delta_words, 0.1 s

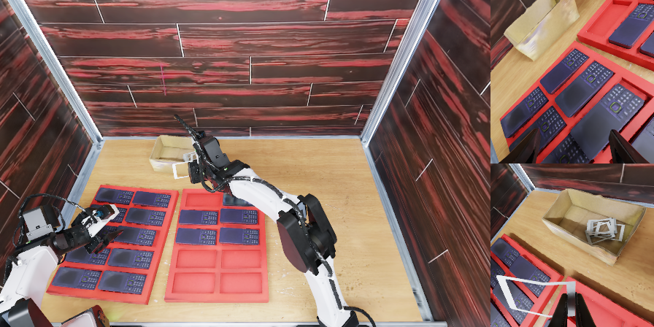R -166 705 560, -53 61 59, 84 28 47, 6. L -404 754 390, 42 61 68, 62 35 -70, 65. Camera 879, -1 77 63, 100 1 0

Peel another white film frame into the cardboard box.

R left 12 up 29 away 89 tipaway 22 ccw 2 close 6 L right 0 tipaway 0 close 1
